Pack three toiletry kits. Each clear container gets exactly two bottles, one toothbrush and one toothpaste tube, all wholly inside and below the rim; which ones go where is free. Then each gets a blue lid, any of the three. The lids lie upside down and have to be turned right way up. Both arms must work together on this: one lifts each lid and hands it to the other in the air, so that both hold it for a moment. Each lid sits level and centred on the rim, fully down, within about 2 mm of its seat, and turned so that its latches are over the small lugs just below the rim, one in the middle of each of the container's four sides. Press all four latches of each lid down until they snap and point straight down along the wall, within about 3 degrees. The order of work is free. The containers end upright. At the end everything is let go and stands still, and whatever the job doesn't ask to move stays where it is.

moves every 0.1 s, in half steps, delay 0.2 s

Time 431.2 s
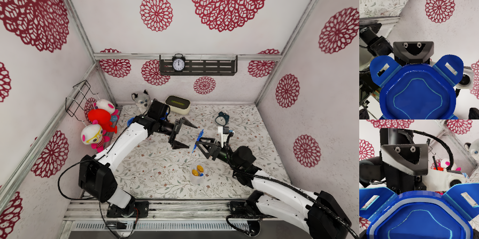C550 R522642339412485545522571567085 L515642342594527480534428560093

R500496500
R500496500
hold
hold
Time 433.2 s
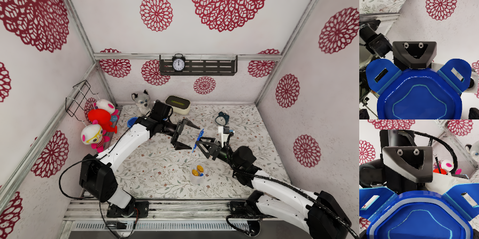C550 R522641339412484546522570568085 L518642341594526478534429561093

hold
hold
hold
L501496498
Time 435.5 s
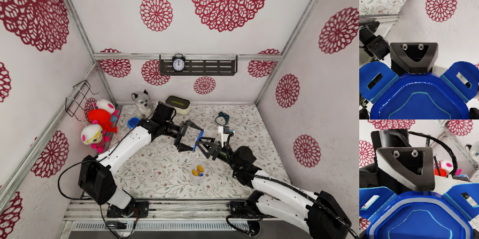C550 R522641339412484546522570568085 L522643340594527479534428561093

L500500500500502500491
L500500500500502500493
L500500500500502500493
L500500500498502499493
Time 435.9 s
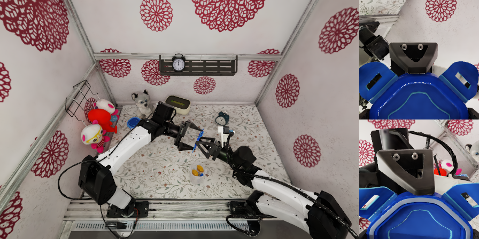C550 R522641339412484545522570568085 L522642340594527479534428561085

hold
hold
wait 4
R500502500499500502514
R500500500499500502508
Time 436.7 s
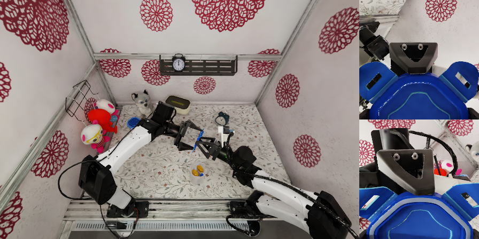C550 R522641339412484545522570568085 L522642340594527479534428560085

R501502498499500502507
R501504498
R507510494496498498500 L501500503
R513516491495498496500 L500502504
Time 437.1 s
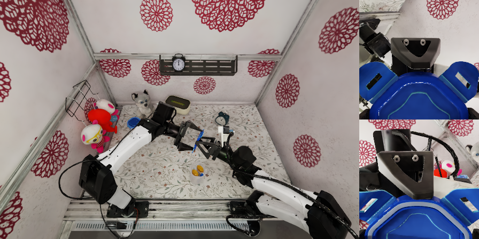C550 R522641339412483545522570568092 L522642339594526477535429561085

R532528484493498492500 L500502504
R549542481490500489500 L500502504
R567560485490512480500 L502504505503496504490
R575572491489520473500 L501508507505496504490
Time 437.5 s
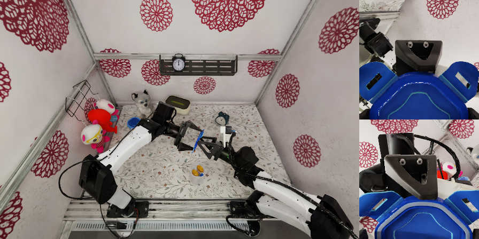C550 R525640338413482546522569569092 L522642339594526477535429561085

R583588502488534459500 L500524513518492513504
R591602514488546450500 L499538515530492521500
R595620518481552438500 L494566513553496538490
R603630524474556428500 L489586508571500551490
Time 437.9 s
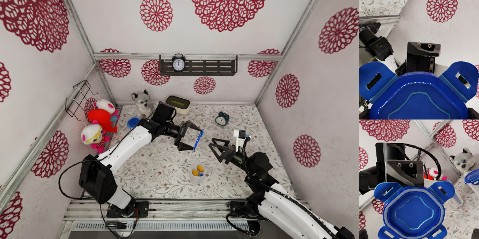C550 R539641335419486557536565567092 L522644340594529480535427559085

R609626522463554419500 L476600500588514568504
R613608513459552414500 L461610493597526581500
R614588503449542410500 L446596483599542586490
R615582494438538407500 L437586479598552588490
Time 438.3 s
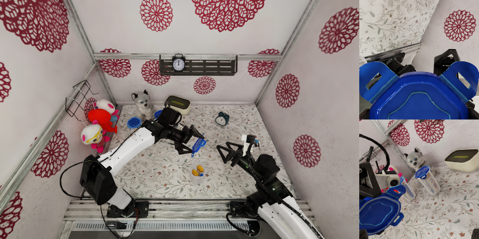C550 R554651339438512577570554547092 L522655339584554491554422533085

R613572495424530407500 L431570472590562586504
R607560488418522411500 L429558467582570585500
R595544491423514424500 L437542459572574578490
R581530492430508436500 L446532455563574574490
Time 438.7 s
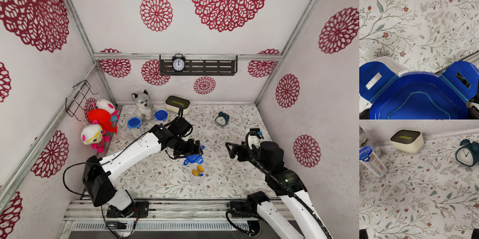C550 R569654343468551580594529519092 L518667333556583502582446483085

R557522491448504456500 L461528451549568561504
R540512495463502471500 L475524451538560551500
R523514489478500485500 L485522457527544537490
R513504486490500493500 L491518463518534528490
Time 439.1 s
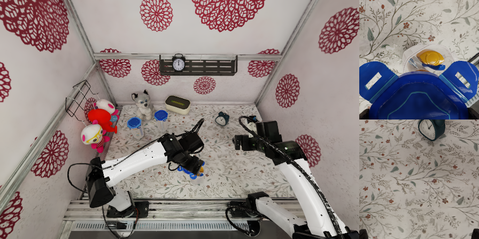C550 R578655348491578562600505508092 L515672322532594511578481440085

R507506486493498497500 L492512479511520519504
R506506487493498497500 L492508489509512513500
R506506487495500497500 L489504499507506510490
R504506486495500497500 L488502503507502508490
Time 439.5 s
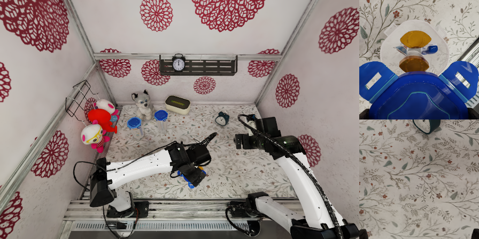C550 R580655348494581558600502508092 L516675314524596512567493426085

R504508486495500497500 L488502503506500507504
R504508486495500497500 L487502505506500507500
R503506488 L487502505506500507490
R502504492 L487502505506500507490
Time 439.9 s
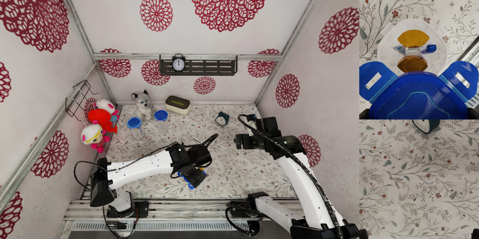C550 R580655348494581558600502507092 L516675314523596513566494425085

R503502495 L488502503504500506504
L490502502
L493500501500500504490
hold
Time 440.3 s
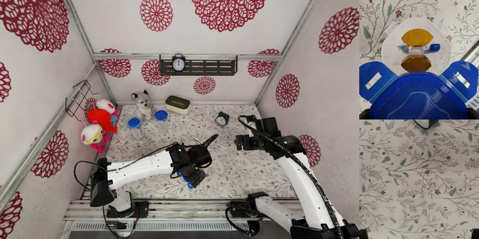C550 R581656347495583556600501508092 L516675314521597514566497425085

L498500499500500500504
hold
L504498500501500498490
L504498500
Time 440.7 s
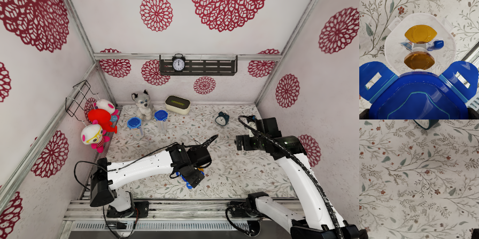C550 R581656346495582556600501508092 L514675314519597514566498425085

L504498500501500498504
hold
L504498502501500498490
hold
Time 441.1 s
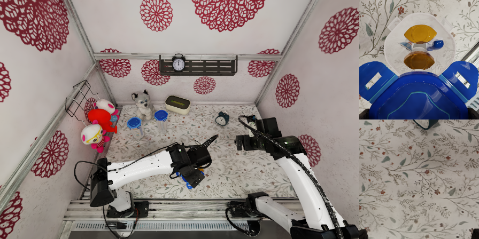C550 R581656346495582556600501508092 L514675314519597515566498425085

L504498502501500498504
hold
L508500506500500500490
L513500510
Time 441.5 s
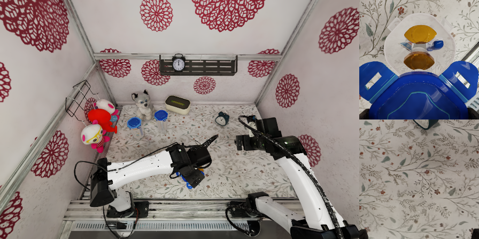C550 R581656346495582556600501508092 L515675314520597515566498425085

L526502521500502500504
L533504529
L542506537501502498490
L545508545
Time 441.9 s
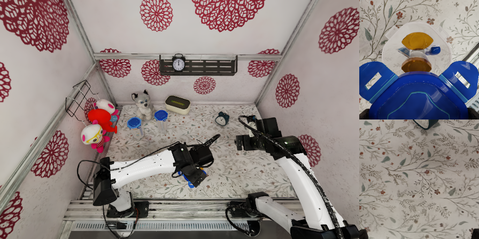C550 R581656346495582556600501508092 L517675315520597515565498424085

L541514539500500496504
L536520532
L520524518499500497490
L510526511
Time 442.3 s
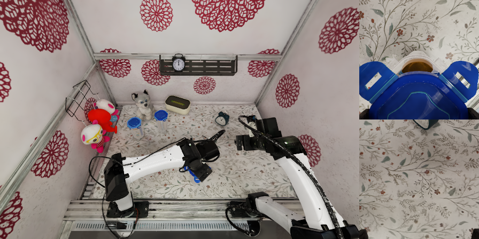C550 R581656346495582556600501508092 L524677321521597516565499424085

L502522505496500498504
L493524501496498503500
L489522499496498505490
L491518500496498505490
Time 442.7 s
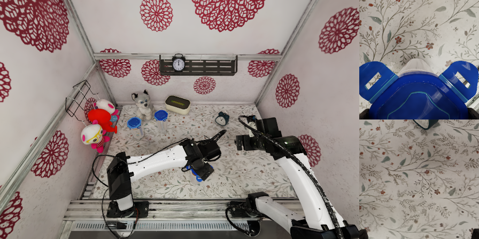C550 R581656346495582556600501508092 L527679323522596517565498424085

L491516500496498505504
L491516500496498505500
L491516500494498504490
L491516500496498505490
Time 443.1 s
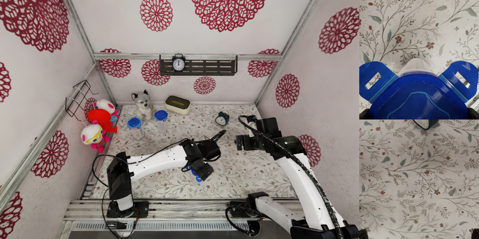C550 R581656346495582556600501508092 L526679323522596517565498424085

L492516498496500503504
L495512497
L497506496497500501490
hold
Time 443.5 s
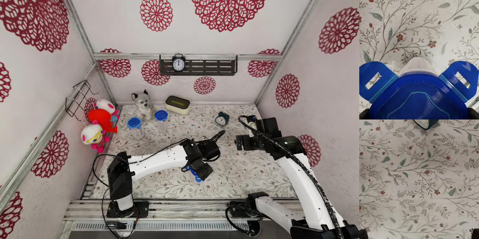C550 R581656346495582556600501508092 L525681323520597516566499424085

L502498501498500499504
hold
L502498501501500498490
L504498500
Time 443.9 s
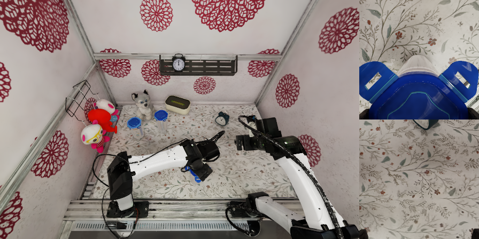C550 R581656346495582556600501508092 L525682323520597515566498425085

L504500500501500498504
L504504500
L503508499501500498490
L503512499
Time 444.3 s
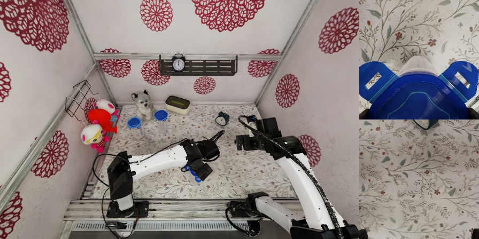C550 R581656346495582556600501508092 L525682323520597515566498425085

L499516497500500500504
L499514497
L497512496499500502490
L497508496
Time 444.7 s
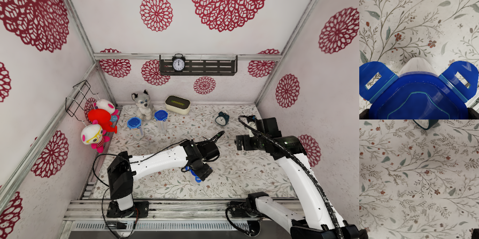C550 R581656346495582556600501508092 L526683323521597515566497425085

L497508496499500502504
L497508496
L497508496499500502490
L497506496
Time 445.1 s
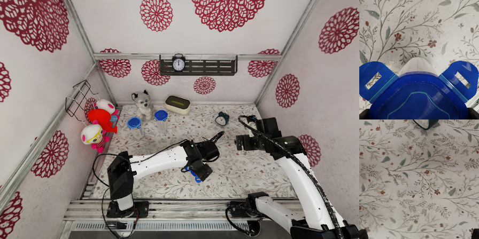C550 R581656346495582556600501508092 L526683323521597515566497425085

L497506496499500502504
L499506497
L499506497499500502490
L499506497
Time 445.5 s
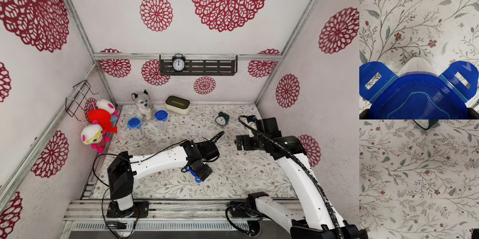C550 R581656346495582556600501508092 L526684323521597515566497425085

L498506499499500502504
L498504499
L498504499499500502490
L498504499
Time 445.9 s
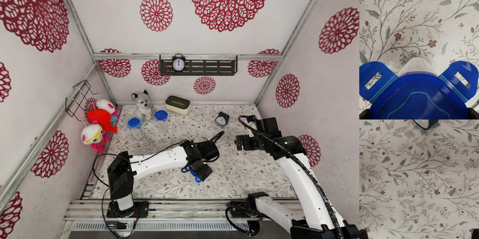C550 R581656346495582556600501508092 L526684323521597515566497425085

L498504499499500502504
L498504499
L498504499500500500490
L498504499
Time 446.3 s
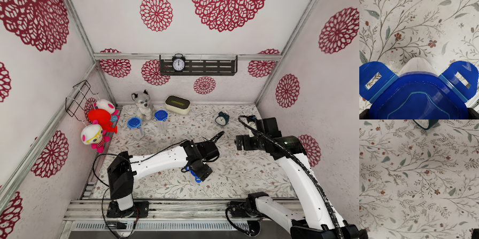C550 R581656346495582556600501508092 L526684323521597515566498425085

L498504499499500502514
L496504498499500502509
L496504498499500502507
L502492501
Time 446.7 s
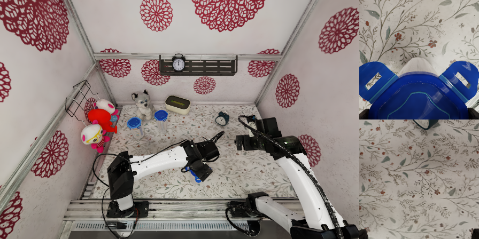C550 R581656346495582556600501508092 L525684323520597515566498425089

L504482502
L504482502
L502478501
L500474500501500498500
L500466500
L498458499
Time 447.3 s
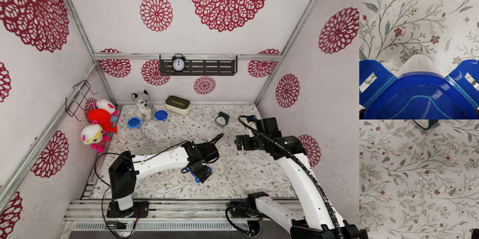C550 R581656346495582556600501508092 L525686323518598514566499425093

L501454498501504498500
L501452498501506498500
L507448499504518491500
L512452499508530484500
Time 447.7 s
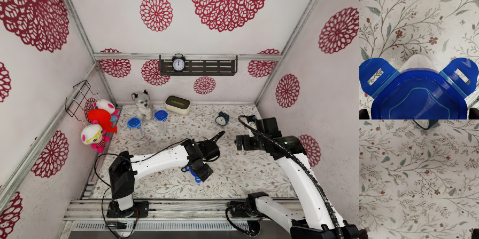C550 R581656346495582556600501508092 L525683323518597514566498425093

L507458494511548476500
L507458494515562467500
L495468496519570465500
L494474495521572461500
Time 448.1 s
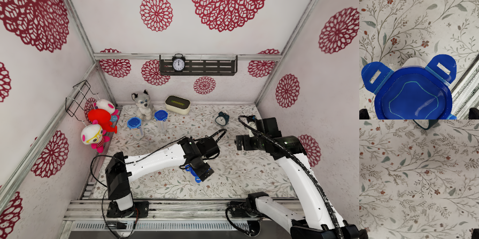C550 R581656346495582556600501508092 L526677322526596513554496416093

L493486497518562466500
L496492498516550470500
L502500501512532479500
L504506502508518484500
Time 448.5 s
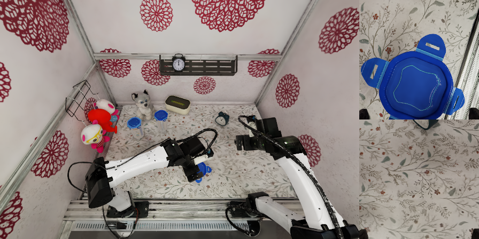C550 R581656346495582556600501508092 L521676321540591509530496405093

L505502503505510489500
L504500502504504491500
L505492503504502491500
L505490503503502493500
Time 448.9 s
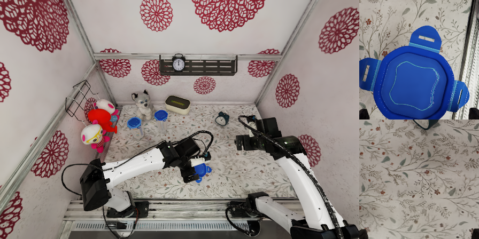C550 R581656346495582556600501508092 L520679320545589506518497402093

L505486504503502493500
L505486504503502493500
L507486503503502493500
L505486503503502493500
L505486503503502493500
L504490502501502494500
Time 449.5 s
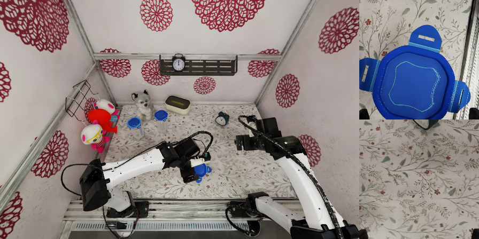C550 R581656346495582556600501508092 L520679320546589506518498402093

L502496501
hold
L500504500
L500504500
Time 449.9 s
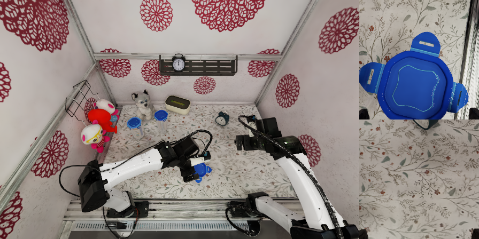C550 R581656346495582556600501508092 L520677321549587507517498402093

L500504500
L498504499
L500504500
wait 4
L501504503501500498500
L503508504
L505512504
L505516503504500497500
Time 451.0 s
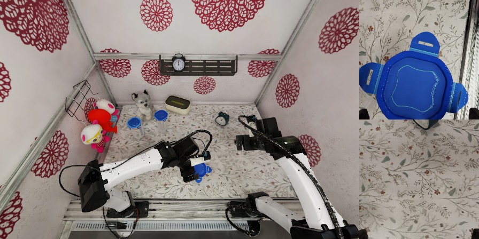C550 R581656346495582556600501508092 L520678321549587507517498401093

L507520503
L505530503
L505530503
L505530503
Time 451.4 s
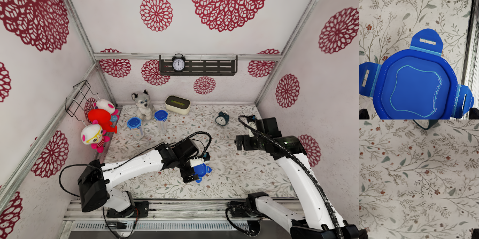C550 R581656346495582556600501508092 L520681321549587507517498401093

L504530502502500501500
L502526501
L498524499498500504500
L496516498
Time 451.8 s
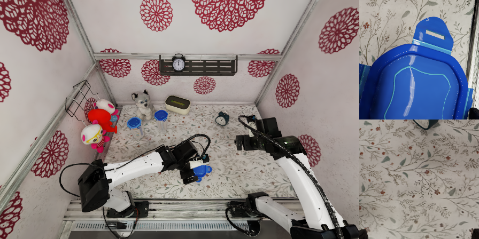C550 R581656346495582556600501508092 L520685321550586507517498401093

L500510500
L500506500
L500506500
L499506502
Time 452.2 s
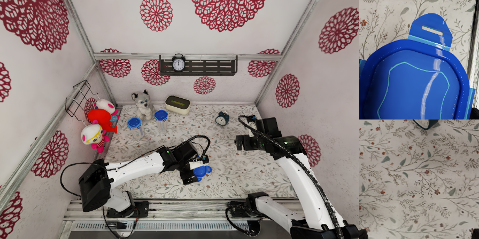C550 R581656346495582556600501508092 L520687321550587507517498401093

L499506502
L499506502
hold
hold
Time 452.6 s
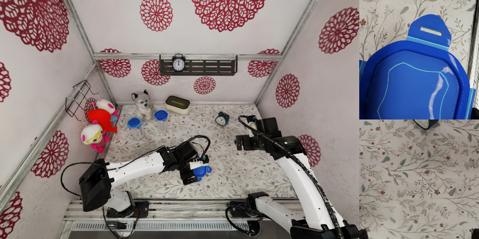C550 R581656346495582556600501508092 L520687321549587506517498401093

L500500500502500501495
L500500500502500501495
L499502502502500501490
L500502500502500501490
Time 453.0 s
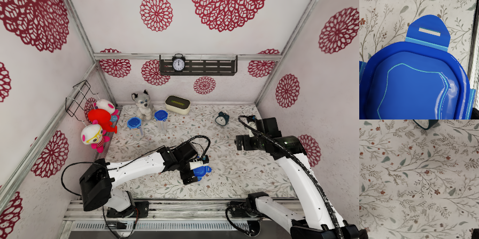C550 R581656346495582556600501508092 L520687321549587506517498401090

L500504500502500501490
L500506500502500501490
L498508499500500500495
L496508498500500500490
